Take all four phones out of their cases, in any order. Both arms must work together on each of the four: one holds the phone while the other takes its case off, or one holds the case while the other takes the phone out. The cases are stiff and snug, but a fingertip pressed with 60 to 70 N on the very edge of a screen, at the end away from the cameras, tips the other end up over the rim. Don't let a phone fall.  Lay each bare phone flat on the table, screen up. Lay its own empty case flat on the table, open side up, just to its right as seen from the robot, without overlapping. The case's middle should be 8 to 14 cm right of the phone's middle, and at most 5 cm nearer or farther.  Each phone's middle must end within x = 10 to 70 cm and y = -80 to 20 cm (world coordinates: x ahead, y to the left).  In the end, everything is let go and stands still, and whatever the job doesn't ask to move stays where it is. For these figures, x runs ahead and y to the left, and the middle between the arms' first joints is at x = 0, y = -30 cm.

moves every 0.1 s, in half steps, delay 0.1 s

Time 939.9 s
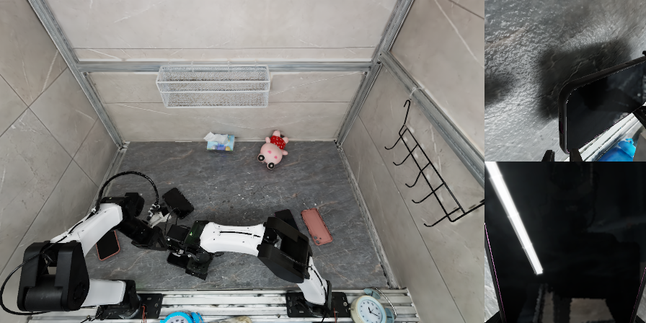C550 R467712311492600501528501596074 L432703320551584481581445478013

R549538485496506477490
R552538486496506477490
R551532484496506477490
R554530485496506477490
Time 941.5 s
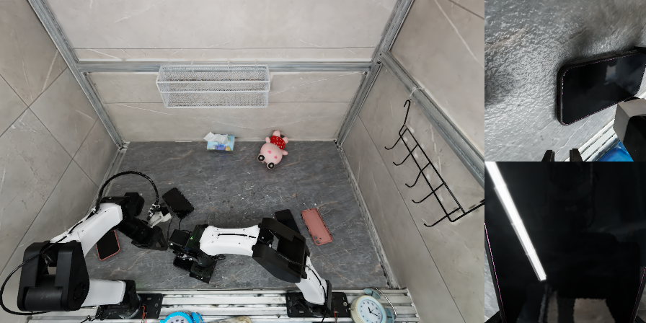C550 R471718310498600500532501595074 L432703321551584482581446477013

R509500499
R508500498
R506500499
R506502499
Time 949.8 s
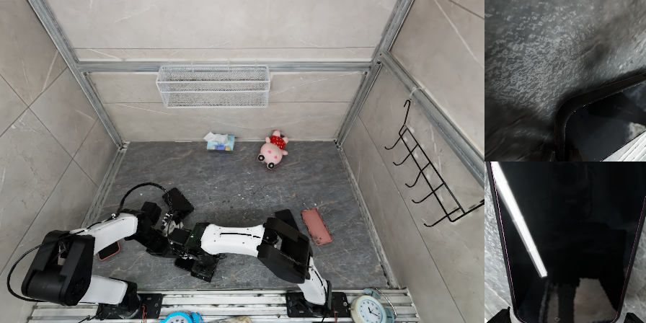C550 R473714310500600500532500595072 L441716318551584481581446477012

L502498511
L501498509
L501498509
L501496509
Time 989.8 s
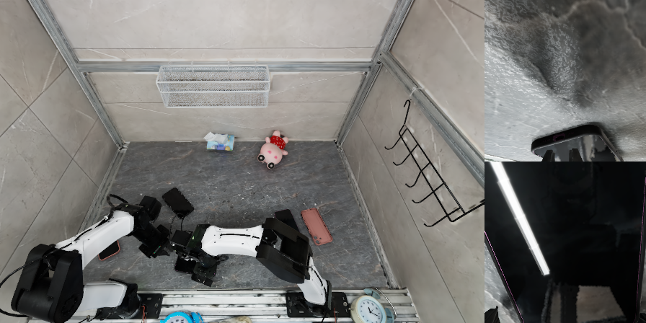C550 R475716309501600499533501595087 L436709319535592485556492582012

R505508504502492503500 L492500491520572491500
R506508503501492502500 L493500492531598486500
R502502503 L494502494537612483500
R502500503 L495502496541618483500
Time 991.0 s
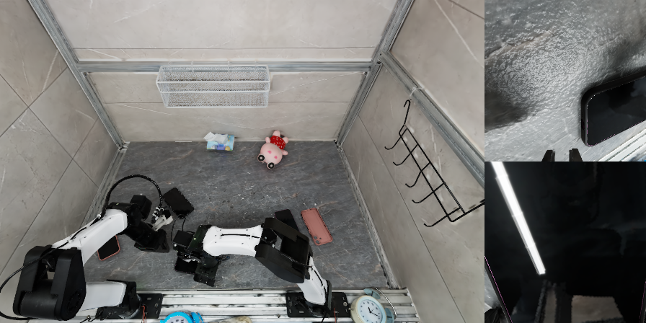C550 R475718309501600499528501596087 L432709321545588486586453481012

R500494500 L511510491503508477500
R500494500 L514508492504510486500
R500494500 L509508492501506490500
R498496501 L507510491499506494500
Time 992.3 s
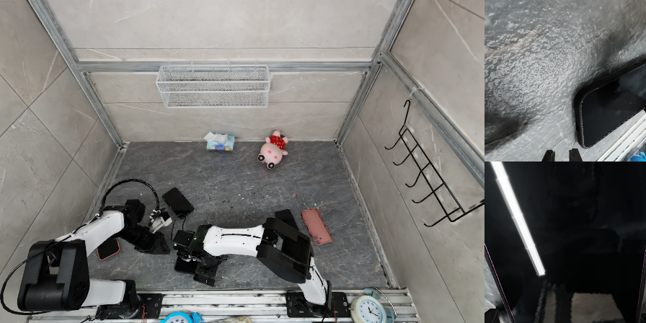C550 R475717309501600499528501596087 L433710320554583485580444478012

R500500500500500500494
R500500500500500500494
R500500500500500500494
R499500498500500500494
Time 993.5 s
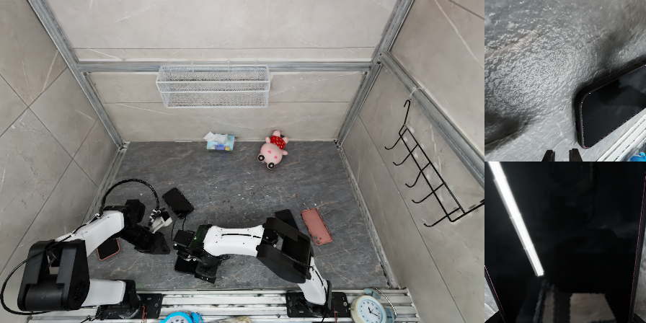C550 R476717310501600500528500596074 L433710320554583485580444478012

hold
R499500498498500501504
hold
hold
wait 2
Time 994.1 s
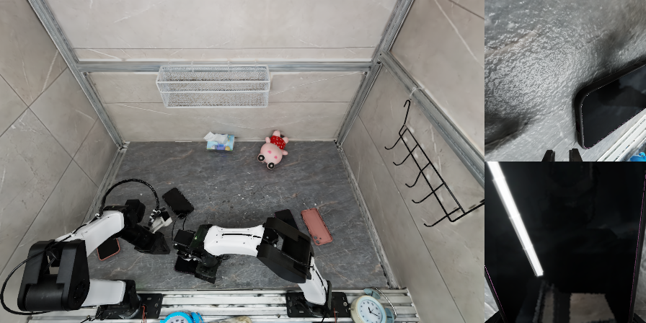C550 R476717310501600500529500596074 L433710320554583485580444478012

R487500498500506500500
R478498499500510500500
R478498499500510500500
R470500501502510499500
R469506502503512498500
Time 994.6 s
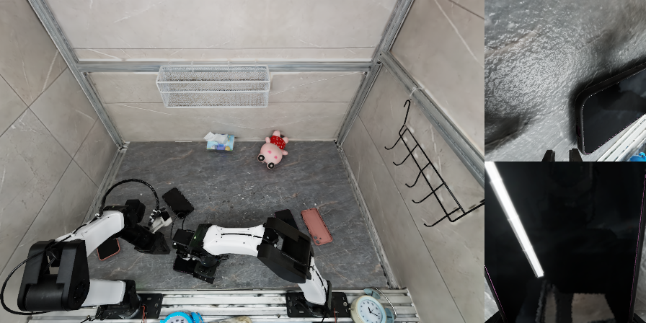C550 R474716309499600498532502595074 L433710320554583485580444478012

R470510501504512495500
R479510503504510495500
R480508505504508495500
R478506506505510497500
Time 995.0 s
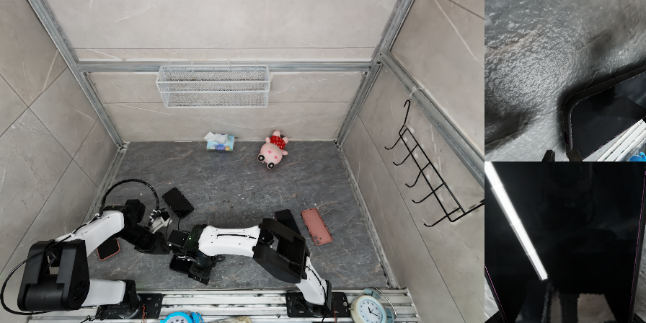C550 R471716308499600498536502593074 L433710320554583485580444478012

R474508506505510497500
R475508505503510498500
R481508507505508497500
R488508507505504497500
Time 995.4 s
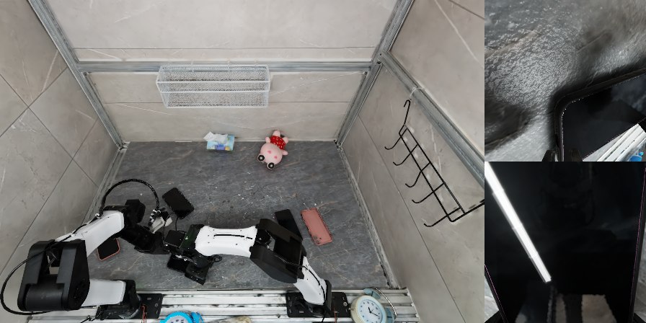C550 R469716308499600498539502592074 L433710320554583485580444478012

R490508506505502497500
R490510506
R490508506
R490508506
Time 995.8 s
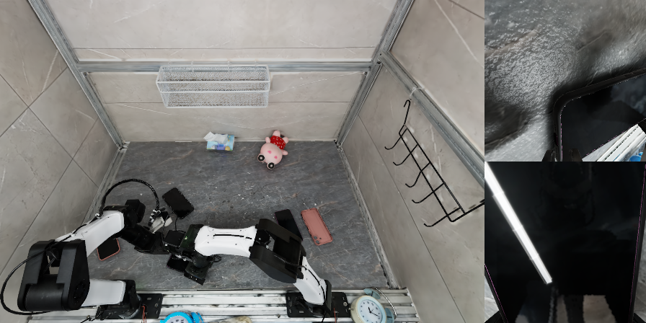C550 R468716308499600498540502592074 L433710320554583485580444478012

R492508507
R497506506
R499502505
R499502505
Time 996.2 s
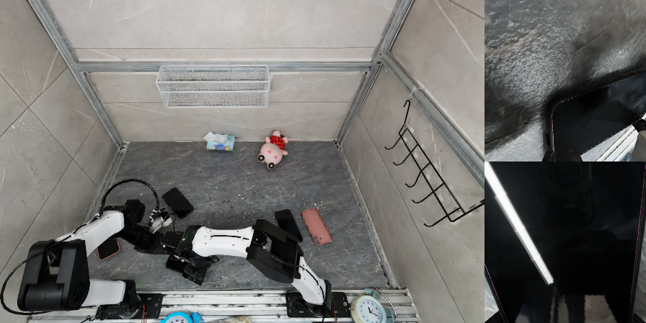C550 R467717308500600499540501592074 L433710320554583485580444478012

hold
hold
hold
hold
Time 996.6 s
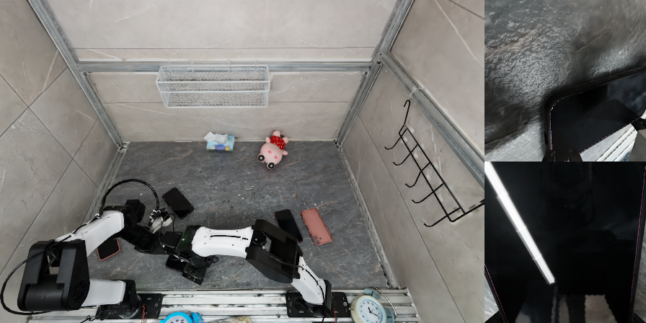C550 R467717309500600500540500591074 L433710320554583485580444478012

R503500501500500500514
R503500501500502500511
R502500499500500500507
hold
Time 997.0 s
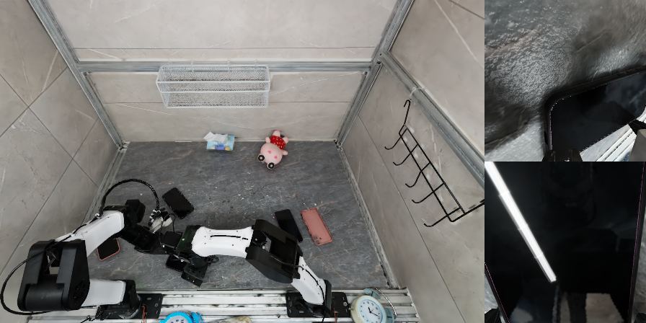C550 R467717309500600500541500591085 L433710320554583485580444478012

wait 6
R508500498499494498500
R514498496499488498500
R516498495497486499500
R519494493497482499500
R518488494499482503500
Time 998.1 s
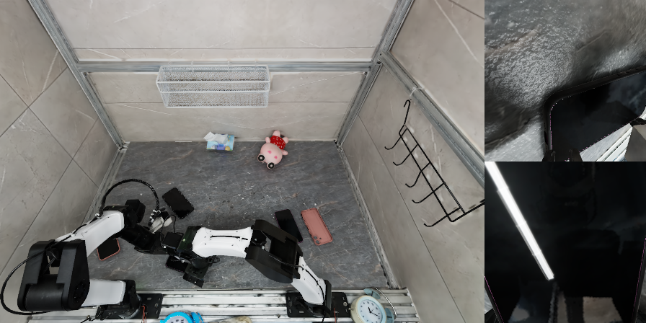C550 R468718309502600500537500593085 L433710320554583485580444478012

R518486494499482503500
R512486497499486503500
R506486499499490503500
R503486498499494503500
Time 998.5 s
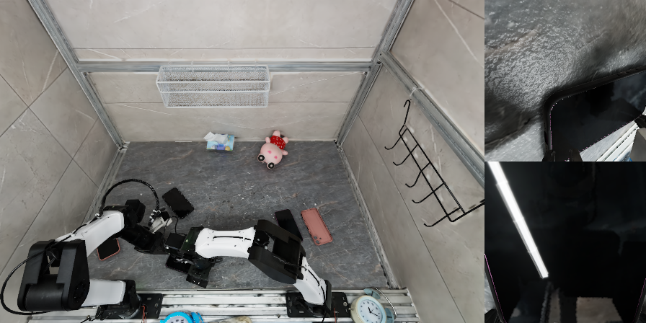C550 R470718308501600500531500595085 L433710320554583485580444478012

R504486500
R504486500
R504486500
R503488498
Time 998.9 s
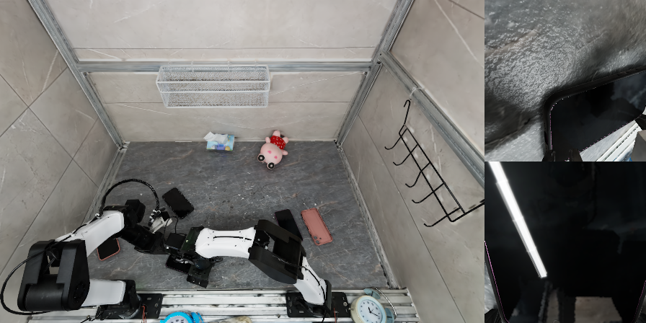C550 R470717308501600500530500596085 L433710320554583485580444478012

R502492499
hold
hold
hold
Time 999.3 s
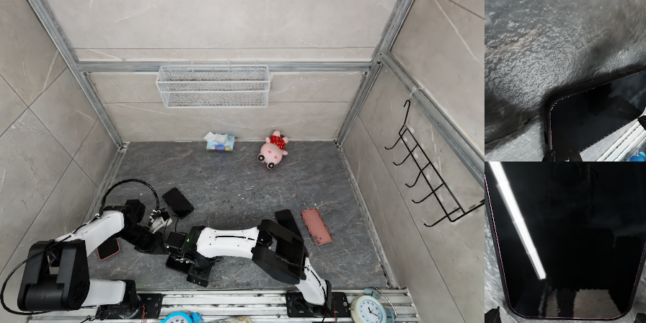C550 R470716308500600500529500596085 L433710320554583485580444478012

R492502502
R486502504
R481502507
R476504507
R476512507
R482518506497500495500
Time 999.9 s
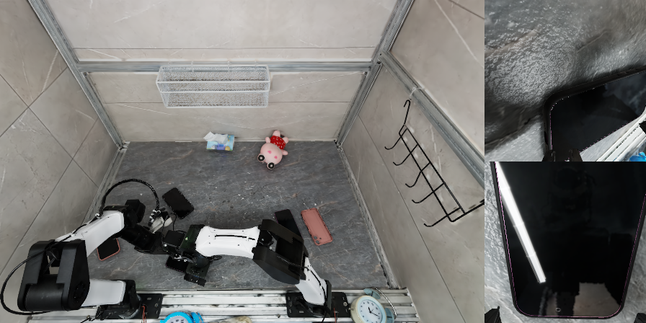C550 R467714309497600501529500596085 L433710320554583485580444478012

R486520504498500492500
R490518503497500495500
R495518503
R498518501
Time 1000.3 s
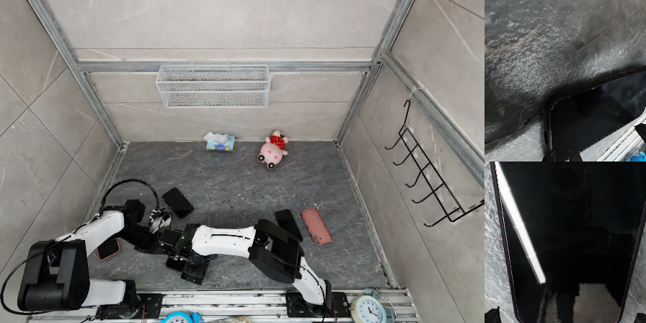C550 R465714309497600500528500596085 L433710320554583485580444478012

R498518501
R498518501
R498518501
R497516502
R499508503
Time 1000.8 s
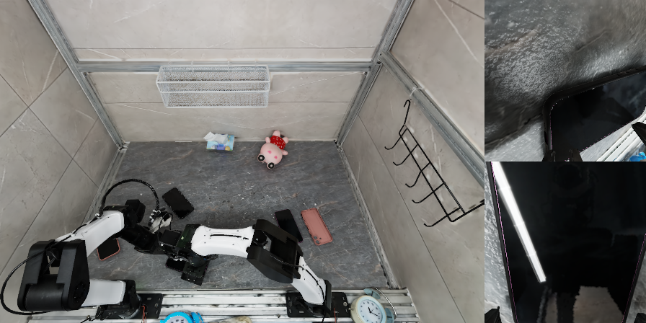C550 R465716309499600499528501596085 L433710320554583485580444478012

R498502504
R498498501
hold
hold
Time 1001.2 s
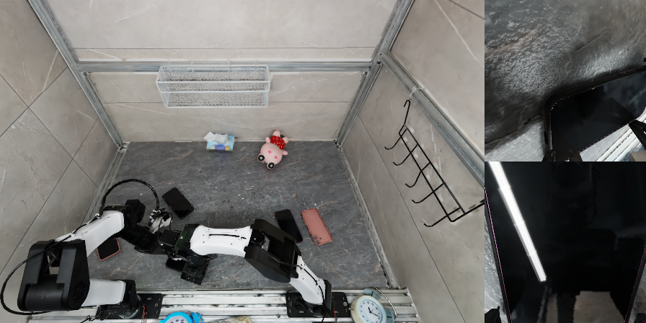C550 R465716310499600499529501596085 L433710320554583485580444478012

hold
R502500499502500499487
R500500500502500499487
R500500500502500499493
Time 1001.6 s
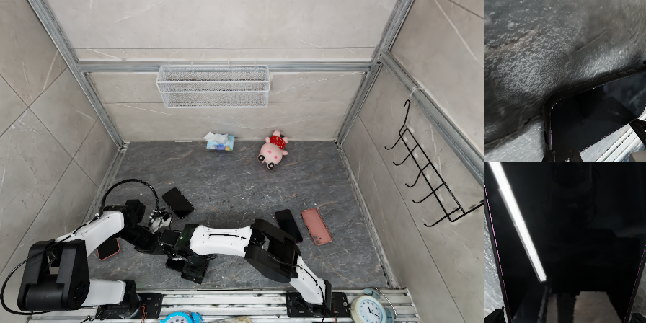C550 R465716310499600499529501596074 L433710320554583485580444478012

hold
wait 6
R500500500500500500508
R500500500500500500508
R501500502500500500505
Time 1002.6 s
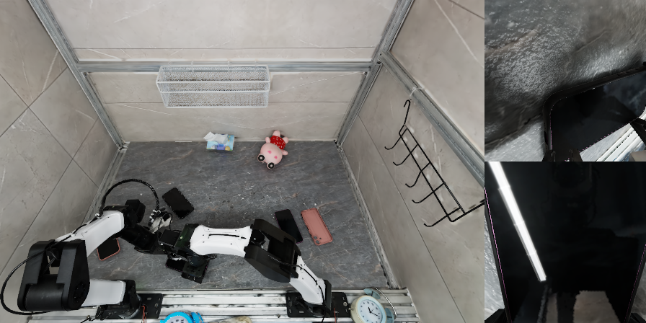C550 R465716310500600499529501596081 L433710320554583485580444478012

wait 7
R500494500 L503504501
R499488498 L504508500
R499484498 L505512501
R500484500 L505516501
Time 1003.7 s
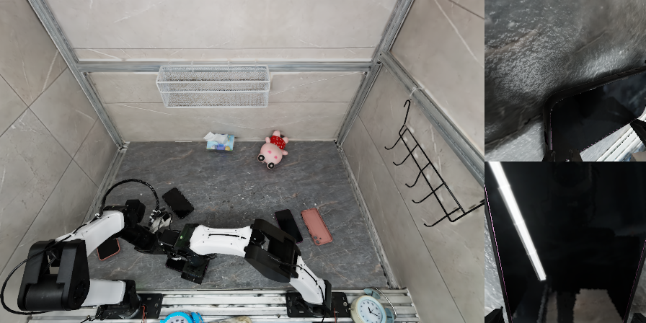C550 R465716310500600499529501596081 L433710320554583485580444478012

R500488500500500500490 L507518500
R502490499500500500490 L509520499
R500490500501500502494 L509520499
R498490501 L507522500
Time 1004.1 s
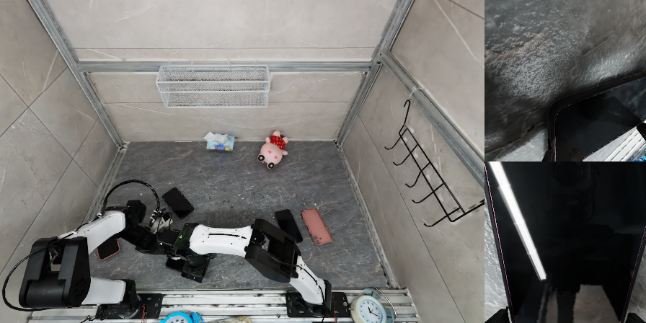C550 R465715310500600499529501596074 L433712320554583485581444479012

R498490501 L504518500
R498490501 L504516500
R498490501 L504510500
R498490501 L504508500
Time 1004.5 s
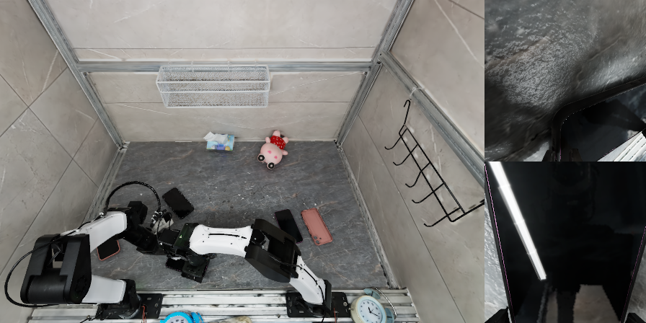C550 R465715310500600499529501596074 L433714320554583486581445479012

R498492501 L505508497
R498492501 L505506497
R498492501 L505506497
R498492501
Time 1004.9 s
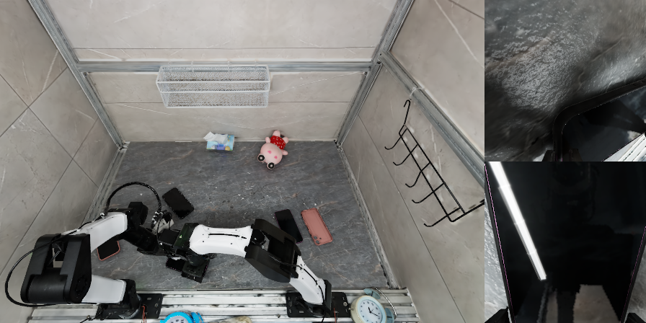C550 R465715310500600499529501596074 L434715320553583486581445479012

R498492501
R498492501
R498492501
R498494501
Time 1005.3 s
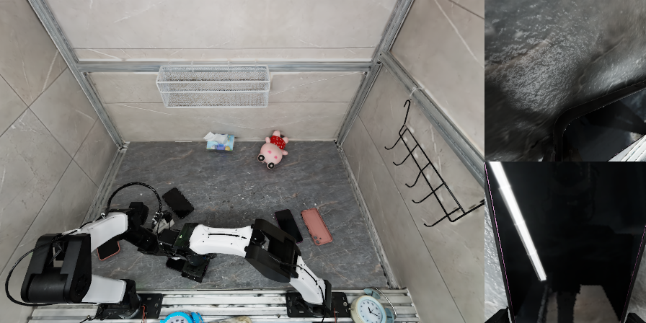C550 R466715310501600499529500596074 L434715320553583486581445479012

R497494499
R496496500
R496498500
hold
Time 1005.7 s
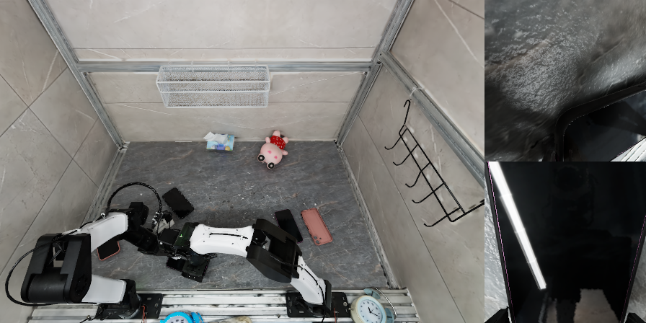C550 R466714310500600500529500596074 L434715320553583486581445478012

hold
R497504499
R497508499
R500512500
R500514500
R500514500
R502514499
R502514499
R502514499
R503514498
R503512498
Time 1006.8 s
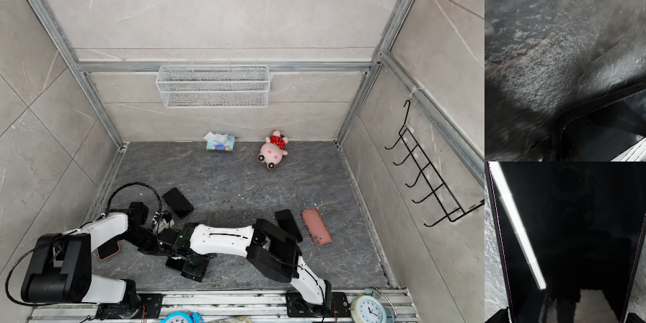C550 R465714310499600500529500596074 L434715320553583486581445479012

R503510498
R503506498
R503506498
R503506498
R503506498
R503506498
R503504498
R503504498
R503504498
R503504498
R504504500
R504504500
R503504498
R503504498
R502504499
R502504499
hold
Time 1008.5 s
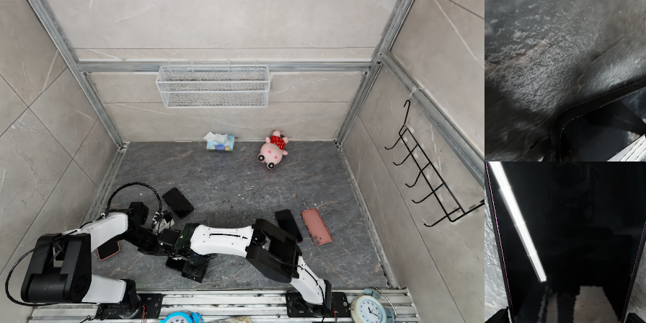C550 R465715310499600500529500596074 L434715320554583486580445479012

R500502500499500498511
R500502500499500498511
R500502500499500498507
hold
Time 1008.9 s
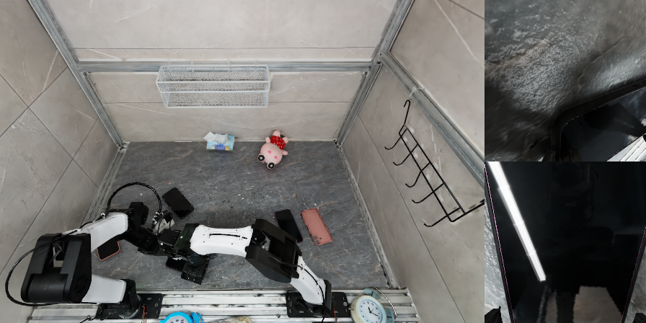C550 R465716310500600500529500596084 L434715320554583486580445479012

hold
R497496502
R497496502
R497496502
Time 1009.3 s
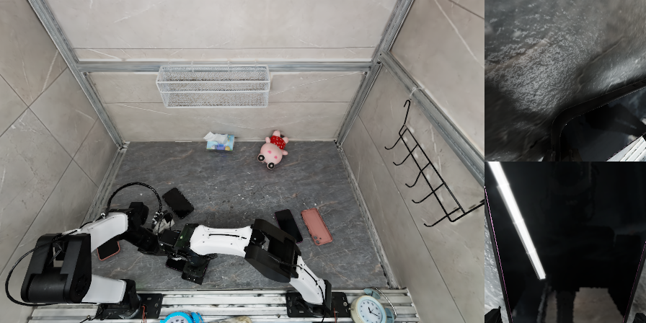C550 R466716310501600500529500596084 L434715320554583486580445479012

R497498502
hold
hold
hold
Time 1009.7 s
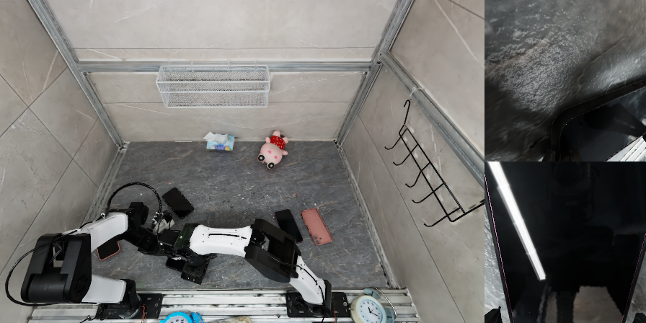C550 R465716310500600500529500596084 L434715320554583486580445479012

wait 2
R505492497
R510484497
R510486497
R508488498
R506488499
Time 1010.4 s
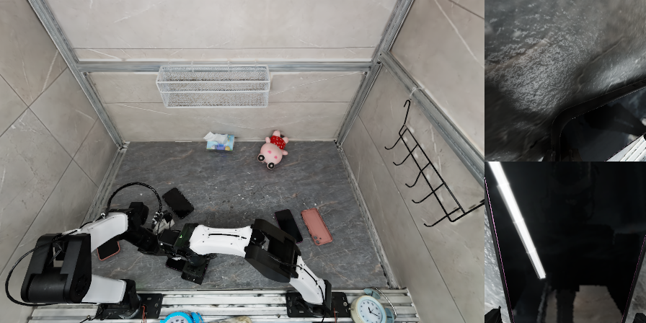C550 R466716310501600499529500596084 L434715320554583486580445479012

R506488499
R506488499
R506488499
R506488499
R503488498
R500488500
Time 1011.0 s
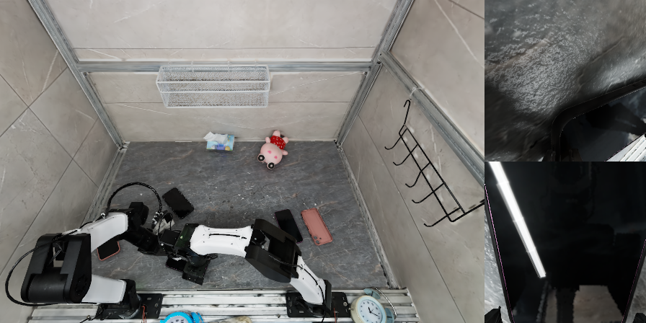C550 R467716309501600499529500596084 L434715320554583486580445479012

R498492501
hold
hold
R502502499500500500487
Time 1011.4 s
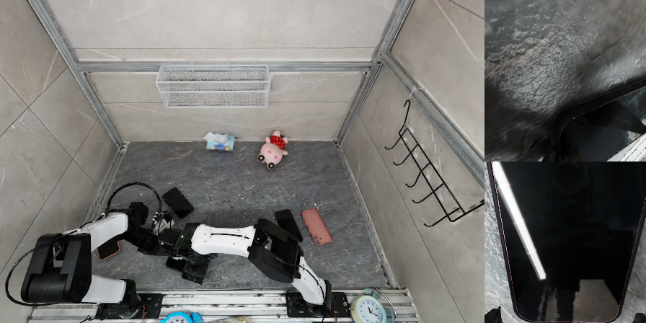C550 R466714310500600500529500596084 L434715320554583486580445479012

R502502499500500500487
R500502500500500500493
hold
R496498500
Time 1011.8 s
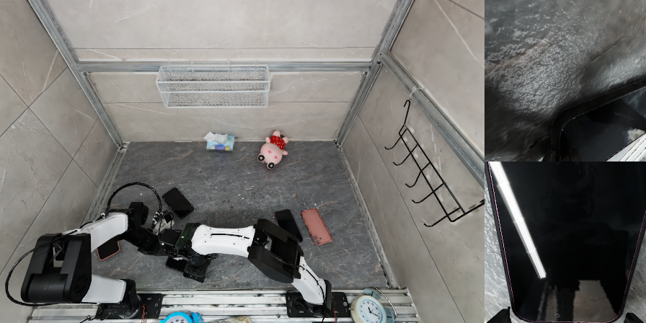C550 R467714309501600499529500596072 L434715320554583486580445479012

R496498500
R496498500
R497498502
R497498502
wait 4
R494498501 L498498501
R489498502 L497496499
R489498502 L494496494498502504500
R494502501 L492496491496502505500
R502508499 L491496489497504506500
R504510500 L491500493499502505500
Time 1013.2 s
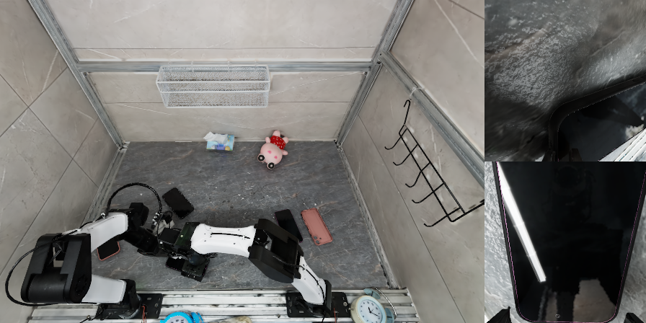C550 R465713310498600500529500596072 L434715318554583483580444480012

R504510500 L490506499501502506500
R503510501 L492506502503502505500
R502510499 L492506502503502505500
R502510499 L492506502503502505500
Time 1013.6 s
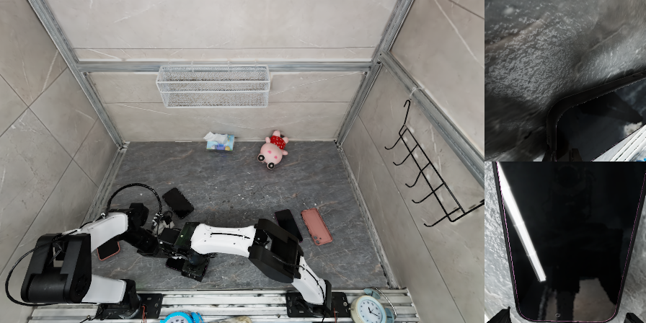C550 R465713310499600500529500596072 L434715318554583482580444481012

R503510498 L492506502503502505500
R503508498 L492506502503502505500
R502504499 L493504504503502505500
L493504504
